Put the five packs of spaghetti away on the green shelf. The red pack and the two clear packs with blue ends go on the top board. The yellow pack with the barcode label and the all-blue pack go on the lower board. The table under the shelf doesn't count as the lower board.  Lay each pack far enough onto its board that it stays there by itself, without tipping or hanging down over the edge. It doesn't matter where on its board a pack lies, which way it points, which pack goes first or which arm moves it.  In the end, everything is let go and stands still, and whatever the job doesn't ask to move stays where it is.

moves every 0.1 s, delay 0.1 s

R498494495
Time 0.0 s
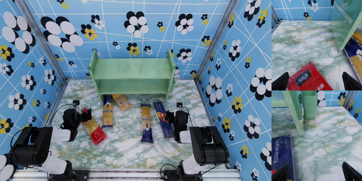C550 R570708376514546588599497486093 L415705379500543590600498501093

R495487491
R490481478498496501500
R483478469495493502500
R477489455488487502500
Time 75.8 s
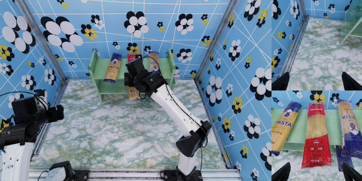C550 R505635386492559580600503508092 L401650344484565575598500521092

done
